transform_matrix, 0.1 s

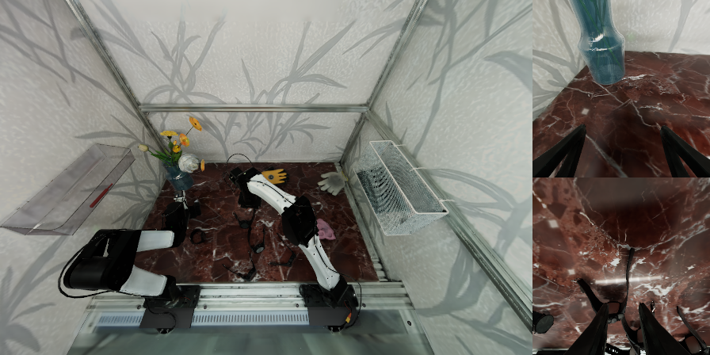R 350 15 93, 6 2 -100, -9 -100 -3, 38. L 376 344 80, 86 26 -43, 25 -96 -8, 92. Camera -53 -58 800, 64 0 -77, 0 -100 0
right matrix: 0.994 -0.092 0.064 0.350 -0.094 -0.995 0.019 0.015 0.062 -0.025 -0.998 0.093; gripper: 0.038
left matrix: 0.437 0.252 0.864 0.376 0.044 -0.965 0.260 0.344 0.899 -0.075 -0.432 0.080; gripper: 0.092

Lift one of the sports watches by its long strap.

right matrix: 0.993 -0.116 0.004 0.339 -0.116 -0.993 -0.026 0.017 0.007 0.025 -1.000 0.090; gripper: 0.037
